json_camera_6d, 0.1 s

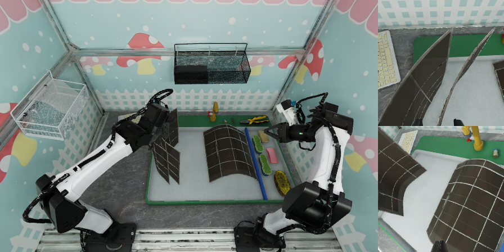R 308 20 702, -64 -3 77, 77 -8 63, 0. L -125 -4 760, 4 -18 98, 100 7 -3, 25. Camera 878, 2 -64 -77
{"right": {"position": [0.308, 0.020, 0.702], "rotation": [-0.045, -0.996, -0.071, 0.769, -0.080, 0.634], "gripper": 0.000}, "left": {"position": [-0.125, -0.004, 0.760], "rotation": [0.061, -0.982, -0.180, 0.997, 0.067, -0.029], "gripper": 0.025}}

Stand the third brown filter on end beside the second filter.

{"right": {"position": [0.308, 0.020, 0.702], "rotation": [-0.045, -0.996, -0.073, 0.768, -0.081, 0.636], "gripper": 0.000}, "left": {"position": [-0.124, -0.009, 0.748], "rotation": [0.061, -0.982, -0.180, 0.997, 0.067, -0.029], "gripper": 0.026}}
